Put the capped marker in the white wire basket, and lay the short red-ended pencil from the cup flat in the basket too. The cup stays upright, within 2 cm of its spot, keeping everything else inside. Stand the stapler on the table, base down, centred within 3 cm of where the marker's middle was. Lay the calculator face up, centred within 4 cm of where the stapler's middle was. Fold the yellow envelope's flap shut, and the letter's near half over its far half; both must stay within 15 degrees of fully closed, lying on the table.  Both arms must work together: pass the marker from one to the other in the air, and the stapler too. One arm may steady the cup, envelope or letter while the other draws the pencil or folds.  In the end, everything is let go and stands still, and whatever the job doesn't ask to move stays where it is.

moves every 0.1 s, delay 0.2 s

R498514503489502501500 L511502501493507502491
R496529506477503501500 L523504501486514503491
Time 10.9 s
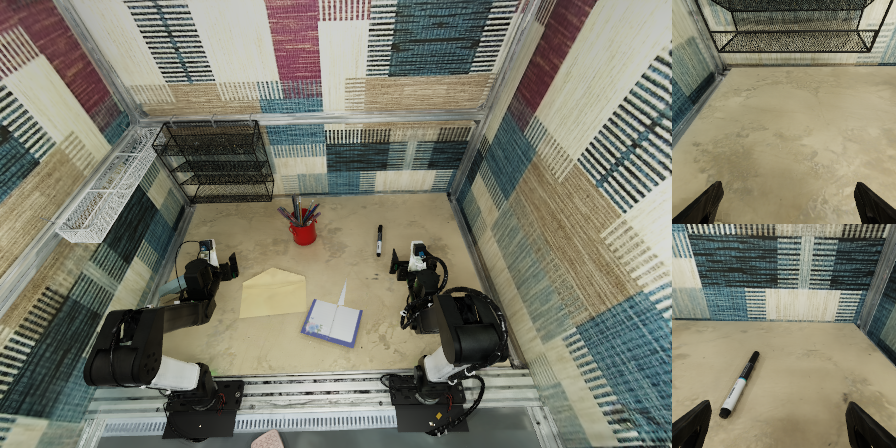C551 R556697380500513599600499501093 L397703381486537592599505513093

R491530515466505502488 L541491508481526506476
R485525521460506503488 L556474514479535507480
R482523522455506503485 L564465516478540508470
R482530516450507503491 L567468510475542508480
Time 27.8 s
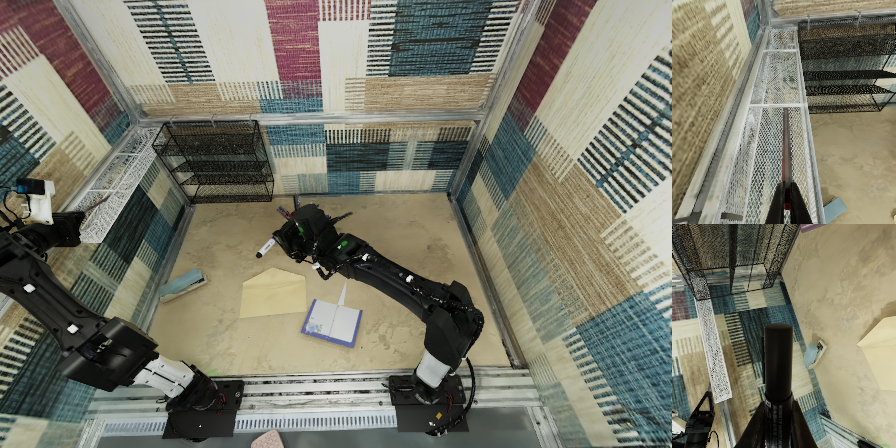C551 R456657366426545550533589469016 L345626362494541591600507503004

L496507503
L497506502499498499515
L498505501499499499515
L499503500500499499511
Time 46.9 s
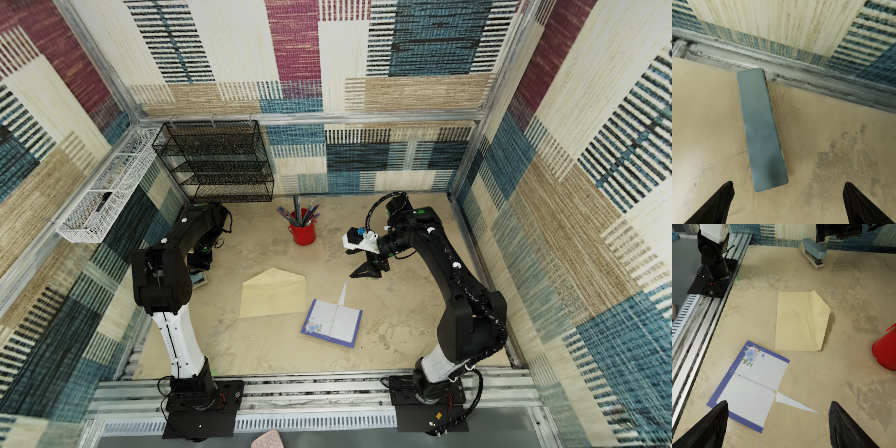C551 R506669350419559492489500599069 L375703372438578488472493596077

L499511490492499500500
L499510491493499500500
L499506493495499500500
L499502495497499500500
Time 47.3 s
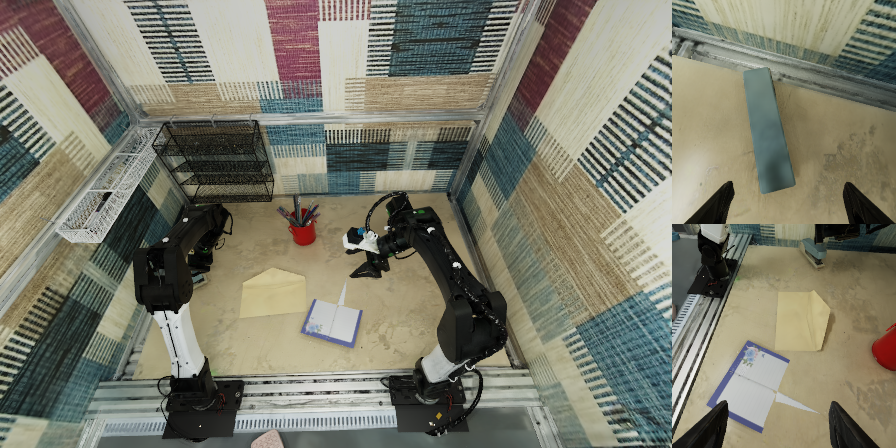C551 R506669350419559492489500599069 L375705371439577484471497596077

L499500497
hold
hold
hold
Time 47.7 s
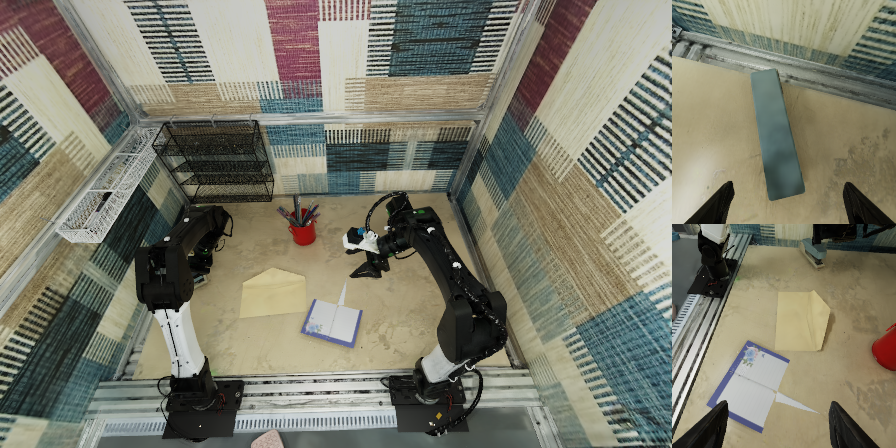C551 R506669350419559492489500599069 L375706369439577481470500595077

hold
L498510502501501500500
L496520502502501500500
L493530500
L491535499
L492531500502501500500
L493526501502501500500
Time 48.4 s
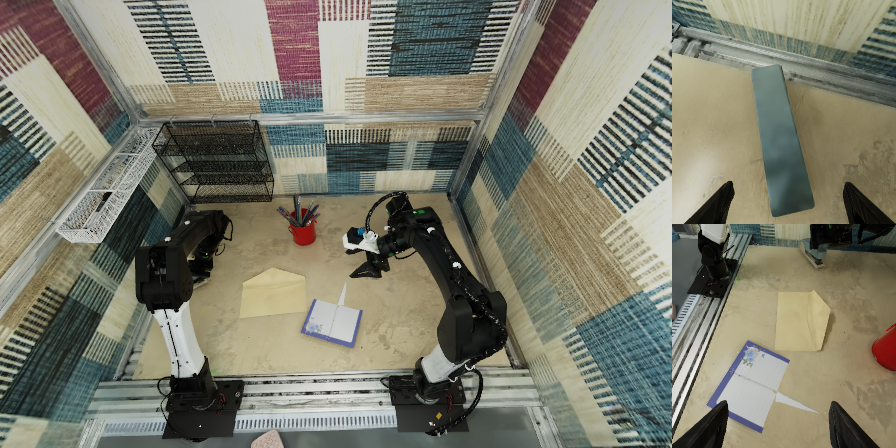C551 R506669350419559492489500599069 L374711368439577479469501595077

L496516503
L498509504
L499504505
L500503503
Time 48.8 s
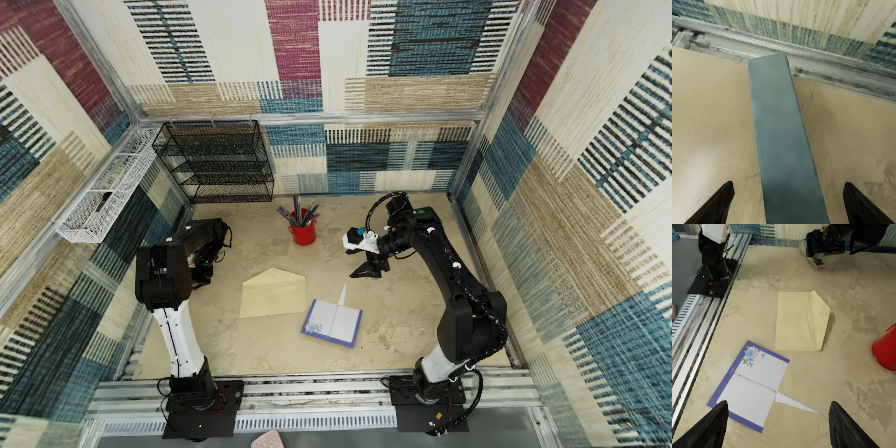C551 R506669350419559492489500599069 L372718366439577479469501595077

L500503502
L500502501
L500501501500501501460
L500500501500501501460
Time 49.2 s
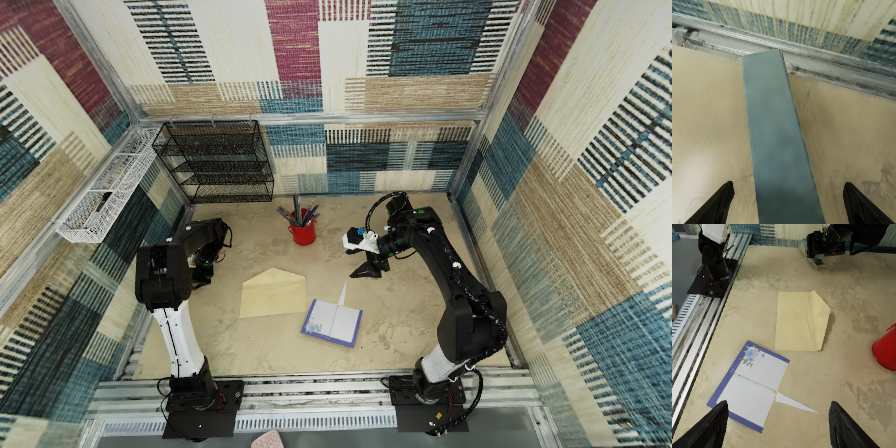C551 R506669350419559492489500599069 L372719367439577480469500595077

L500499500500501501463
L499499500499501501483
L499499500500500501489
L499498500500500500490
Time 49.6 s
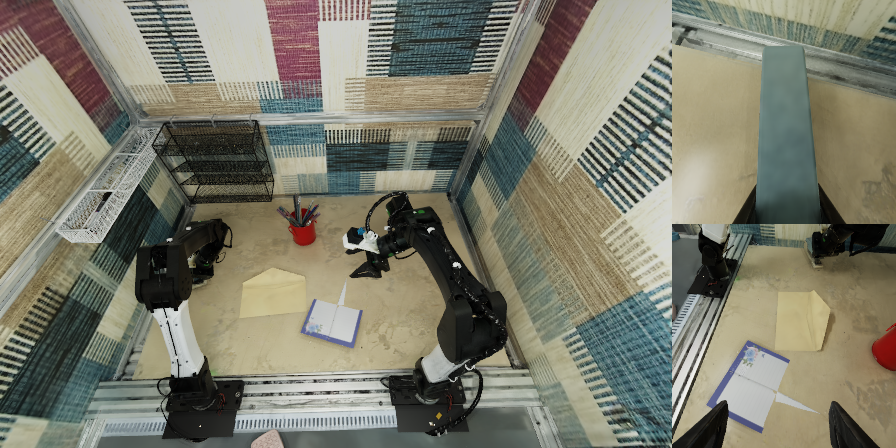C551 R506669350419559492489500599069 L371719367439577481470500595033

L500498500500500500490
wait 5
R499503504501501501500 L499485500498506500490
R498506507501502502500 L499471500497511500490
R496514513502504504500 L503448502498522500490
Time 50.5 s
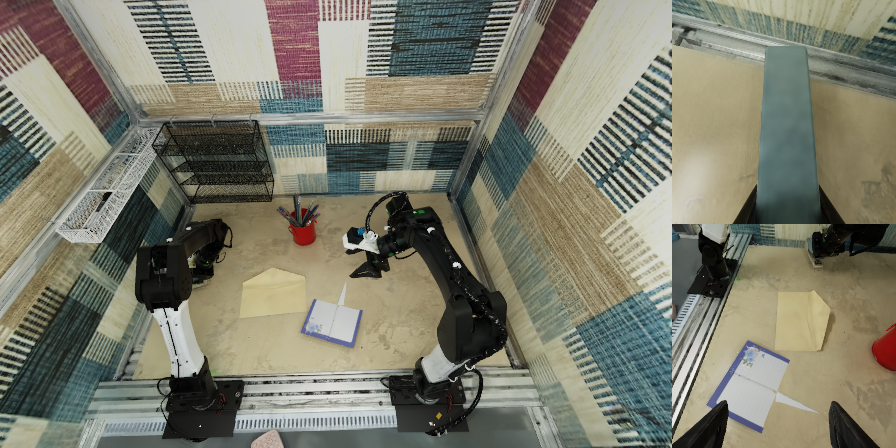C551 R506669350419559492489500599069 L371719367439577481470500596033

R495523517501506506500 L506426504500530501490
R494530520500508508500 L516426505502538502490
R492531523502509510500 L524437507503543503490
R492528522502509511500 L530460507502546503490
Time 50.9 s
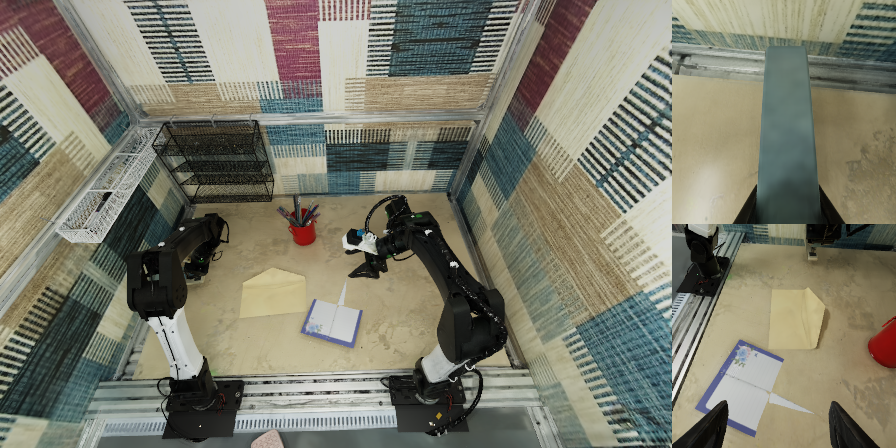C551 R505674353418558495493499600069 L373708368438578491490503599033

R492525520503508511500 L532473511502546503490
R494518518503507509500 L534479514504546502490
R494515515502506508500 L537477518506547501490
R496511511501504507500 L539476519509547500490
